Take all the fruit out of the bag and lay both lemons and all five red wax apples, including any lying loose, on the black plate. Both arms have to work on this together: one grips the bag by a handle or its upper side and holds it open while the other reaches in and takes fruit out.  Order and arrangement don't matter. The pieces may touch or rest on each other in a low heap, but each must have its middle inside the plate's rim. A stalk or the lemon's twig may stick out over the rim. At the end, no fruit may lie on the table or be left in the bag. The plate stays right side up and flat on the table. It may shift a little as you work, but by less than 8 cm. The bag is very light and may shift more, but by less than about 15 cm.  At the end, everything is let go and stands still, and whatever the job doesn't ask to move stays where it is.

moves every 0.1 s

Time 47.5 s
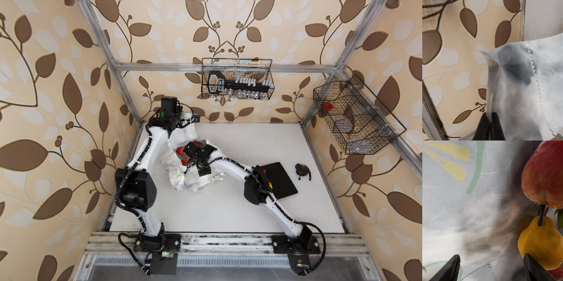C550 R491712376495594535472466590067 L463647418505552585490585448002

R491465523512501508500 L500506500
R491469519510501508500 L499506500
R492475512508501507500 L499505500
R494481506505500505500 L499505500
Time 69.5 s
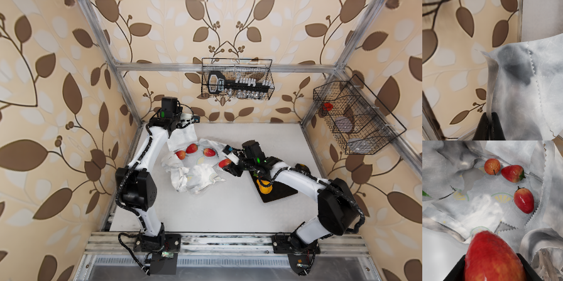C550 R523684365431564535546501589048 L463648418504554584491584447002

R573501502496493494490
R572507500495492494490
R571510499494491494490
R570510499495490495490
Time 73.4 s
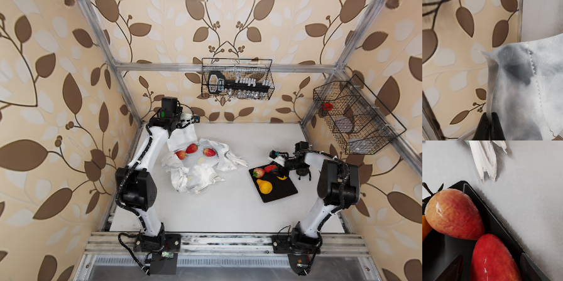C550 R584710374437574523538504593059 L463648418504554584491584447002

R509454494
R510436490502500500500
R482439483504502503500
R454454476504503505500
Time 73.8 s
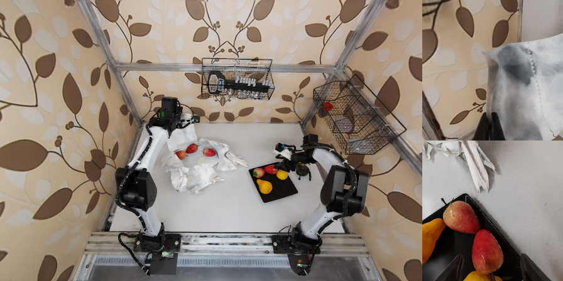C550 R585694374438573528540500591059 L463648418504554584491584447002

R429477471502505508500
R420491476502507509500
R425494487504511510500
R429491497507514509500
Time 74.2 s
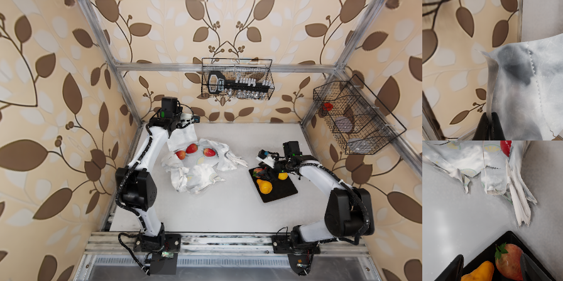C550 R558692361432569525539506592059 L463648418504554584491584447002

R430488506509516508500
R429486512511517509500
R429485517511518509500
R430485521511519510500
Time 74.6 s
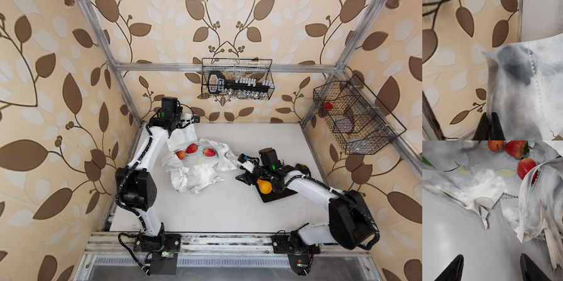C550 R536692357430565530543506590059 L463648418504554584491584447002

R429487526511519510495
R429487529511519510495
R427483538512517511500
R426481543513516511500
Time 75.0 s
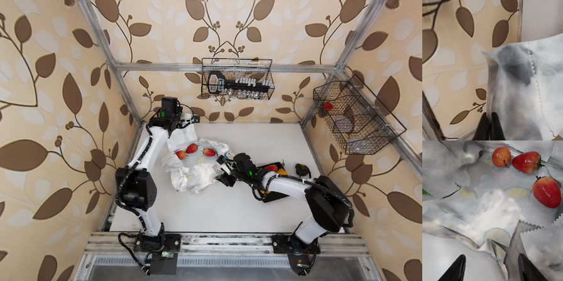C550 R512696358431562537551506586055 L463648418504554584491584447002

R430488549512514510507
R433495549511512509507
R438503552509510507511
R440507552509508506507
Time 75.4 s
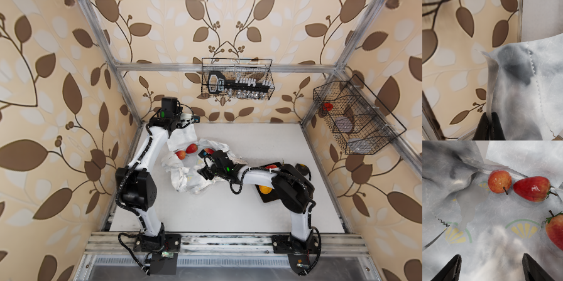C550 R487702373431557545557504582066 L463648418504554584491584447002

R443507550508506506510
R446508545507505505507
R458504535506504504507
R470503525505504502500
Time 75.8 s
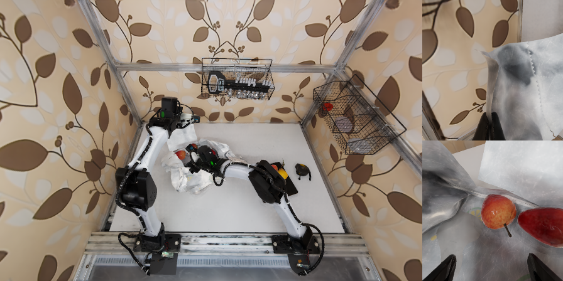C550 R471707385430553547558504581075 L463648418504554584491584447002

R485499513504503501500
R493495508504503501500
R497494505504503501500
R497493505504503501500
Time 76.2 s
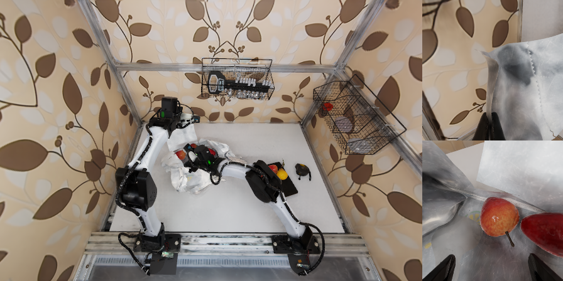C550 R468709387431554548559504581077 L463648418504554584491584447002

R497492505504503502500
R497492504504502502500
R498494504503502502500
R498495503503501502500
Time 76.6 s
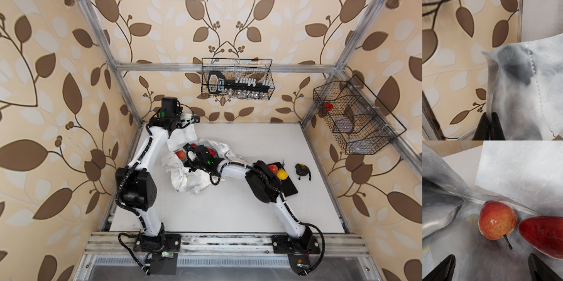C550 R468708388431553550560502580077 L463648418504554584491584447002

R498496503
R498497501
R499498501
R499497500
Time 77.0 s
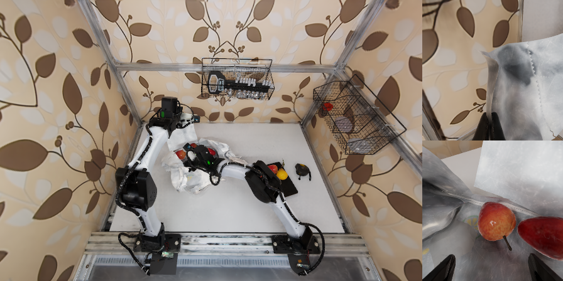C550 R467707388431552551561502580077 L463648418504553584491584447002

R499498500
hold
hold
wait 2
R491506507500506500500
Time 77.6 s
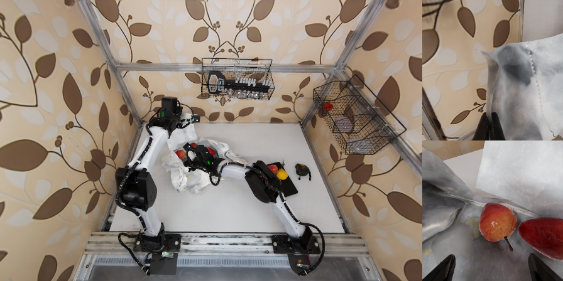C550 R467707388431551552561502579077 L463648418504553585491584447002

R482511515500511500500
R475516521500511500500
R477519522499509499500 L501503498
R485516522499507498500 L503504497
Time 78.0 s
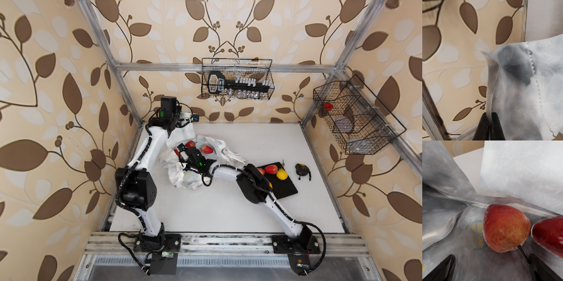C550 R458712392434550556566502575077 L461647419503552586491585449002

R490512522499505498500 L503505496497501499498
R496506516499503498500 L503505496497501499498
R500500511 L503506496497501498498
R503498506499502498460 L503506496496501498498
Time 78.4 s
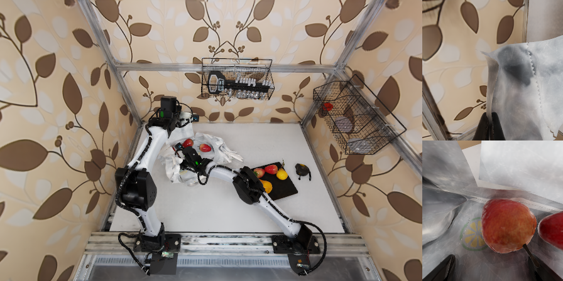C550 R454716396436550558568502574068 L461647419502551586490586449002

R504498505499502498460 L503506496496501498498
R505499504499501499467 L503505496497501498498
R506502504499501498489 L502506497
R512495498499501498494 L501505498
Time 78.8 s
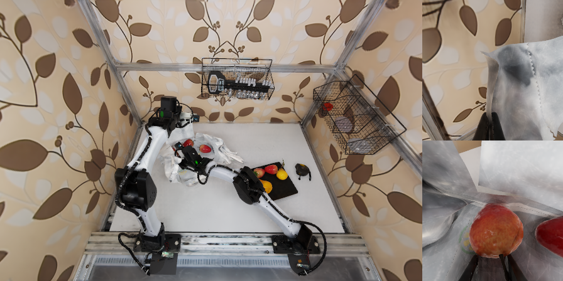C550 R454715397436550558568502573027 L462647418504552585490585448002

R518488491 L500505499
R530474480 L500505500
R537455472499501499500 L499505500
R544445467499501500500 L499505501
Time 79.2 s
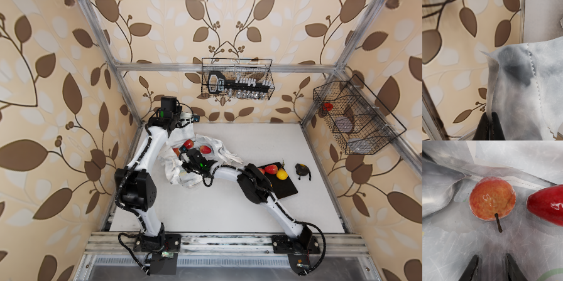C550 R464715389439557556568501573027 L463647418505553585490585448002

R545437467500501501500 L498505501
R549439466500501501500 L498505501
R551447464498501499500 L499505501
R551458464497501498500 L499505501
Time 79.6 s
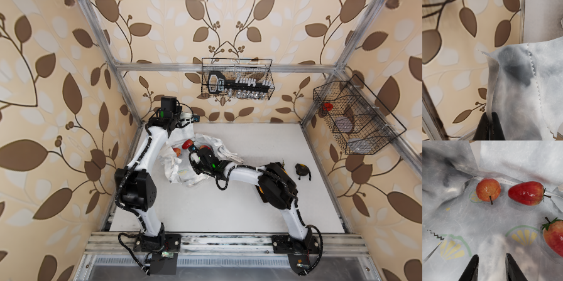C550 R479698378440557555568501573027 L463647418505553585490585448002

R550467465495501496500 L499504500
R542479472495501496500 L499504500
R535487477495501496500 L500504500
R523496485495501496500 L500503500
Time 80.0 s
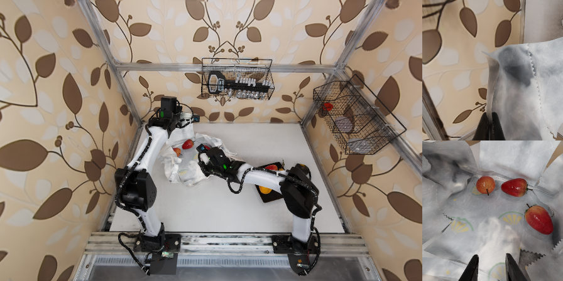C550 R489689371441558555569501573027 L463647418505552585490585448002

R516502489495500496500 L500503500
R511502492496500497500 L499503500
R509501493497500498500 L499503500
R508499494 L499503500
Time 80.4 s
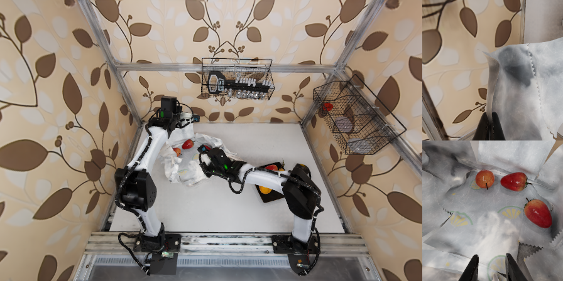C550 R491690370442561554569500573027 L463647418505552585490585448002

R508498494 L500503500
R507498495 L500503500
R505497497 L500503500
R502498498 L500503500
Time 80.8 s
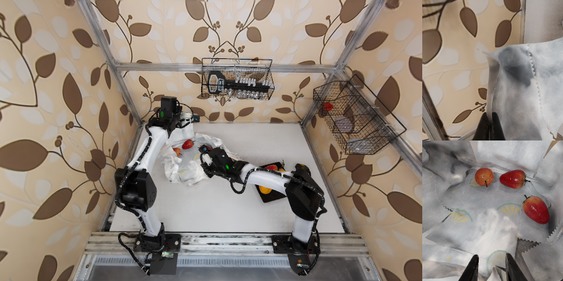C550 R493689369443562554569501572027 L463647418505552585491585448002

L500503500
R500502499 L500503500
L500503500
L500503500
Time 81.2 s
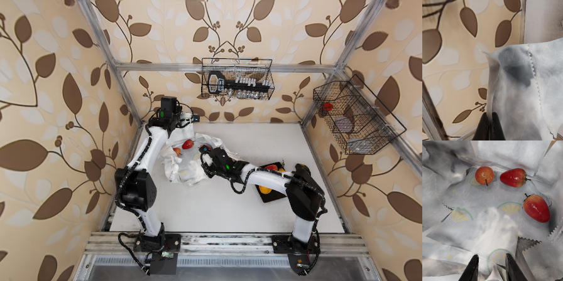C550 R493689369443563553569501573027 L463647418505552585491585448002

L500503500
R493511507500501500500 L499503500
R487521513499502499500 L500503500
R476541526497503497500 L500503500
R466557537496504496500 L500503500
R465563539497505496500 L499503500
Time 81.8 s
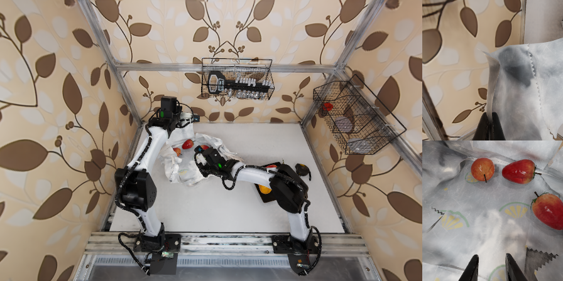C550 R486702375446567551570502571027 L463647418505552585491585448002

R469562536497505497500 L500503500
R480549525499504498500 L500502500
R488537517501503500500 L500501500
R499524505502503501500 L499500500
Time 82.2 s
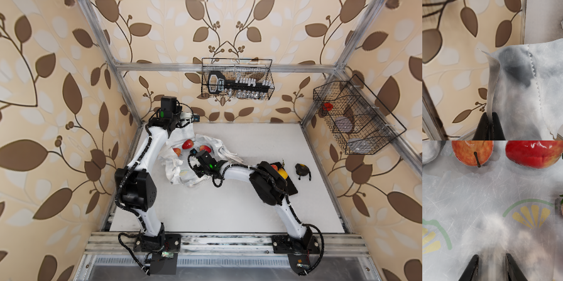C550 R481717381450571549572502570027 L463647418505552585491585448002

R503517499503502501500 L500499500498500501498
R509516491
R513513485 L500498500498501502498
R518514480499502497500 L499500501498501503498
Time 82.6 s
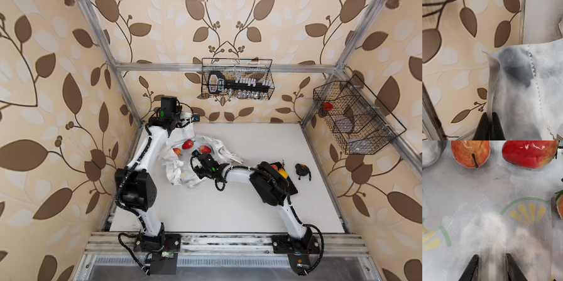C550 R483717380447566553572503569027 L463647418505553584492584447002

R519514477498502496500 L500501501498502504498
R517514475498501496500 L500503502498502504498
R516513474498500496500 L499505502499502504498
R511501481498500496500 L498506502499503505498
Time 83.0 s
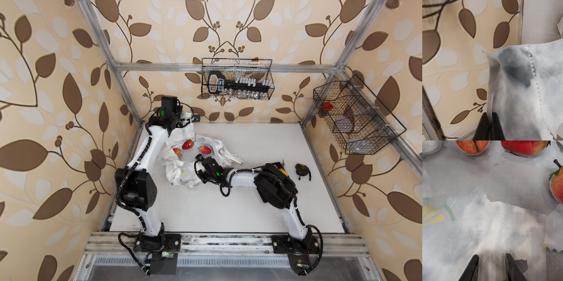C550 R488717374448567553573503568027 L463647417505554584492584446002

R506489488498500496500 L498508502498503505498
R491480499501500499515 L498510502498502505498
R477470507505499503515 L498511502498502505498
R458468518510498508529 L498511502498502505498
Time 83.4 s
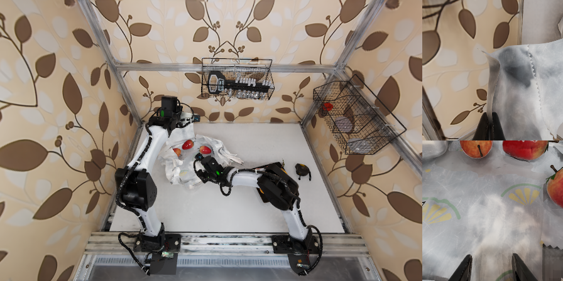C550 R486711374447566553572503569046 L463647418505554584491584447002

R448472523514497511521 L498511502498502505498
R452488522513497509522 L498510501498502505498
R460502517511497506511 L498510501498502504498
R475506511507498503506 L499510501498502504498
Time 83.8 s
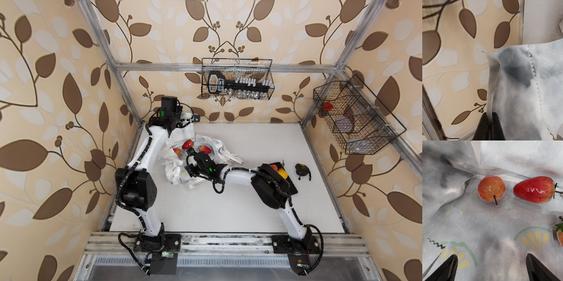C550 R473705379440556557571504571072 L463647418505553584491584447002

R484502508506498502500 L499510500497502504498
R489499505505499502500 L499510500497502504498
R490499504505499501500 L499510500497502504498
R491501503504499501500 L499510500497502504498
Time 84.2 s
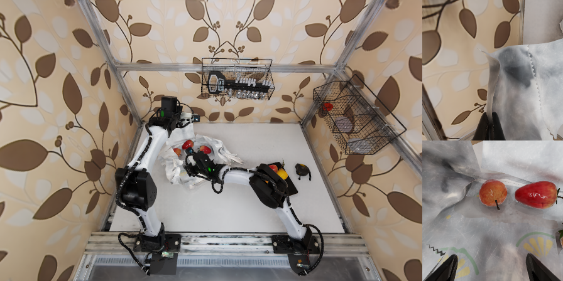C550 R471705380438553558570503571072 L463647418505553585491585447002

R491502503504499500500 L499510500497502504498
R493503502503499500500 L499510500497502504498
R496504500 L499510500497502504498
R498503500 L499510500497502504498
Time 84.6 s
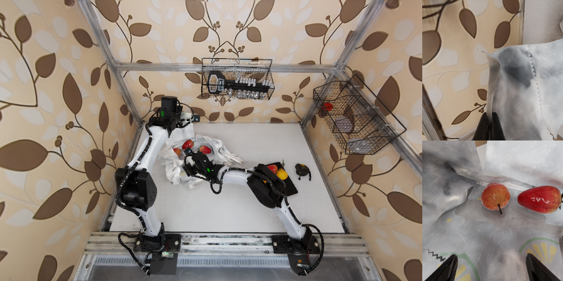C550 R469706381437551559569502572072 L463647418505553585491585447002

R500500500 L499510500497502504498
L499510500497502504498
L499510500497502504498
L499510500497502504498
L499510500497502504498
R493503508502500502500 L499509500498501503498
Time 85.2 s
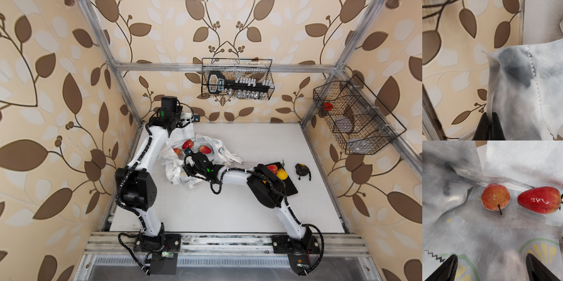C550 R469706381437551559569501572072 L463647418505553585491585447002

R485506516503500504500 L499507500499501502498
R474511529506499507500 L499506500499500502498
R469515537508499509500 L499504499500499501498
R468515539508499509500 L499504499
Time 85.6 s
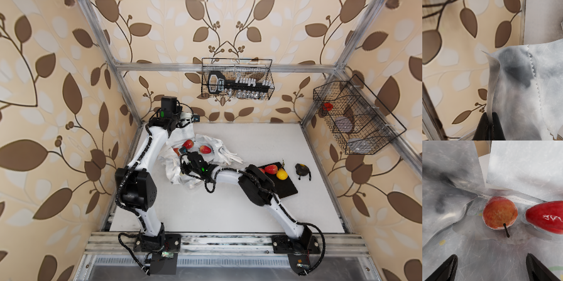C550 R459710389434543562569501573072 L463647418505552585491585448002

R471512539507499508500 L498504499
R476507533505499505500 L498504499
R480504526503498503500 L498504499
R484503521 L500505498
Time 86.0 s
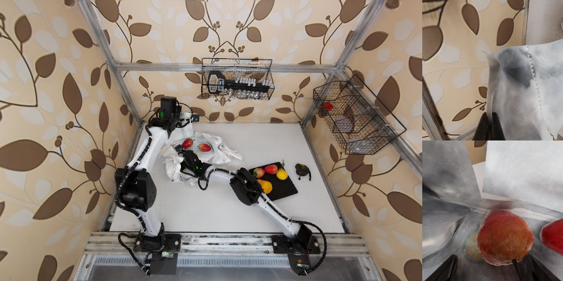C550 R450716398432536564569501573072 L462647419503551586493586449002

R486499520 L501505498498501501498
R492496516 L502506497497502502498
R497494510 L504506496497503502498
R503495507500499500460 L510506495496505502498
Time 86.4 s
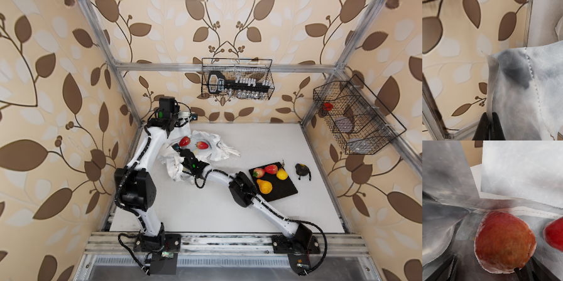C550 R447717401432536564569501573063 L459647419500550586494586450002

R503494506500499500460 L511506495496505502498
R502494505500498501472 L511505496497505501498
R501493503500498501493 L509504497497504500498
R508487497 L508504497498504500498
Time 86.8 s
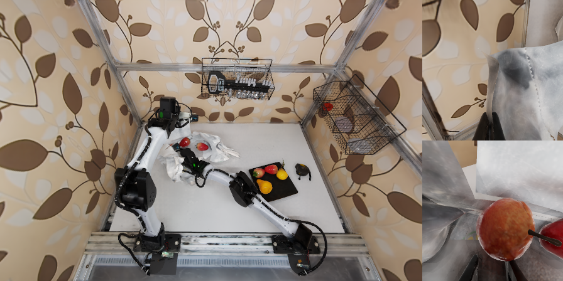C550 R447717401431537563568501574027 L460647419501551586493586449002

R515480491 L508504497498504500498
R530469478500501499500 L508504497498504500498
R538457469499501499500 L507504497498504500498
R545449462497501498500 L506504497498503501498
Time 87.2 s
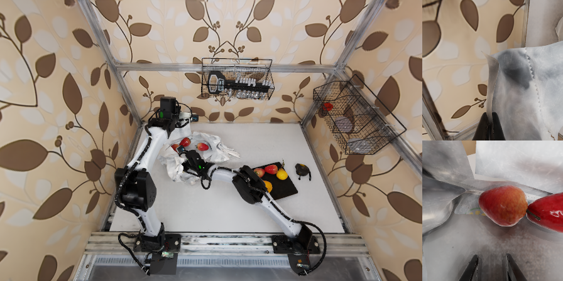C550 R458715394433544561567500574027 L460647419501551586493586449002

R547442462496501497500 L507504497498503501498
R550445460494501496500 L506504497498503501498
R554455457491502493500 L506504497498503501498
R555470456488502490500 L504504498498503501498
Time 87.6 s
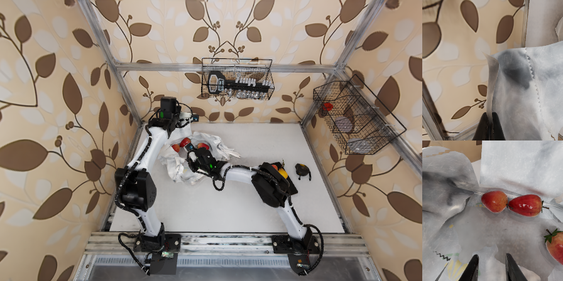C550 R473696383435548559567500574027 L461647419502551586493586449002

R554483456486502488500 L504504498498503501498
R546494463487502488500 L504504498498503501498
R539502468488501489500 L504504498498503501498
R527508477490501492500 L504504498498503501498
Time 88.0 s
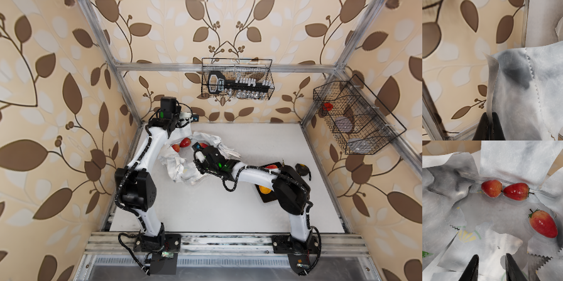C550 R483689375439555556567500574027 L461647419502551586493586449002

R519512483492501494500 L504504498498503501498
R513511487494502496500 L504504498498503501498
R511509489495502497500 L504504498498503501498
R510506490495502498500 L504504498498503501498
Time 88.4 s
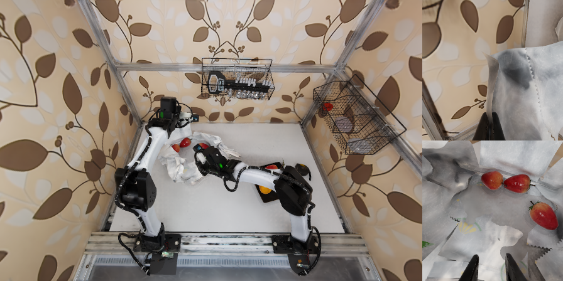C550 R485691373441560554567500574027 L461647419502551586493586449002

R510505491496502498500 L504504498498503501498
R508503492497502498500 L504504498498503501498
R505499495 L504504498498503501498
R501498497 L504504498498503501498
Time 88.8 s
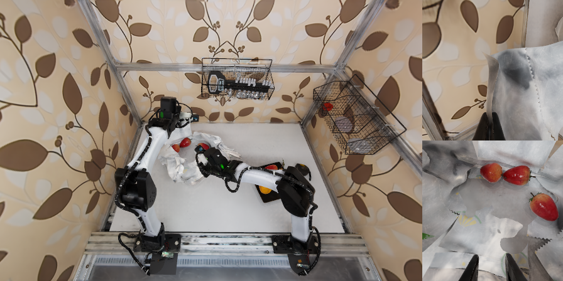C550 R488692371442563553568501573027 L461647419502551586493586449002

L504504498498503501498
L504504498498503501498
L504504498498503501498
L504504498498503501498
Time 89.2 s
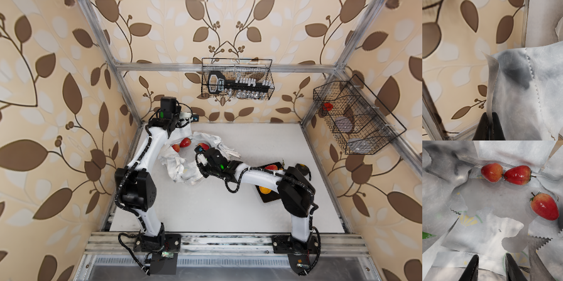C550 R488692370443563553568501573027 L461647419502551586493586449002

L504504498498503501498
L504504498498503501498
R502505512502503498505 L503503498498501501498
R505510523505506496505 L503502498498500501498
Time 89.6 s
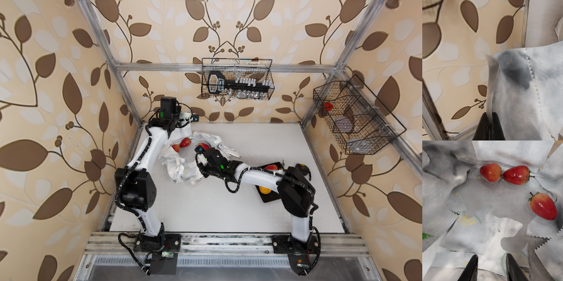C550 R488692371444563554569500572030 L461647419502551586493586449002

R509518543510512493513 L502502499499499500498
R510527561513517490511 L501501499499497500498
R513531572516520488515 L499500500499496500498
R515529575517521487509 L499499500500495500498
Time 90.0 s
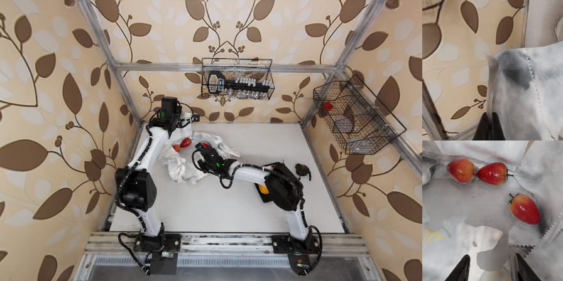C550 R491701385459562567579486560048 L462647418502552586494586449002

R514519561516517490509 L497499501500494501498
R510510549514513492505 L495498502500493501498
R507503531510508495500 L494498502500494501498
R502500521507505498500 L493498503501495501498
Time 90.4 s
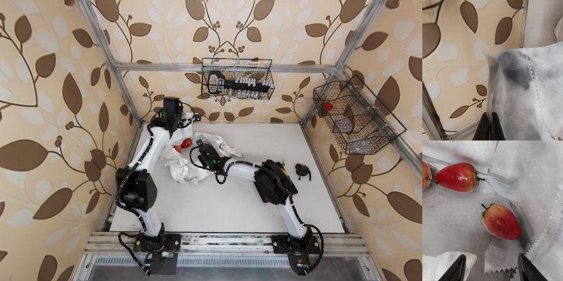C550 R494704397473557578584474548054 L463647418500552585496585448002

R500501514505503499500 L492498504501495501498
R500503511503502499500 L492499504501495501498
R499505511 L492498504501495501498
R499506510 L492498504501496502498
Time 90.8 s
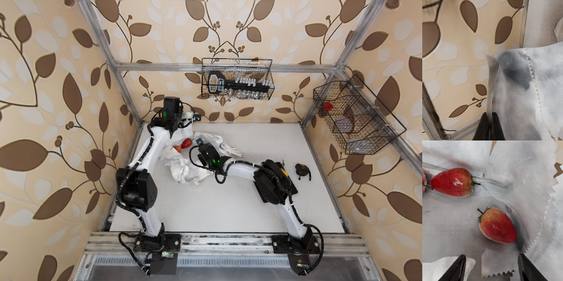C550 R494703399474555579584473546054 L463647418499553585496585447002

R499506507 L492498504502496502498
R501504504 L492499504502497502498
R501500503 L493499503502497502498
R500497502 L493499503502498502498
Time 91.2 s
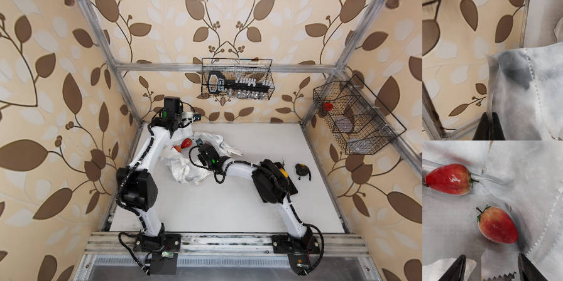C550 R494705400475555580584471546054 L463647418498552585497585448002

R499498501 L494499503
L495499502
L497499502
L498499501
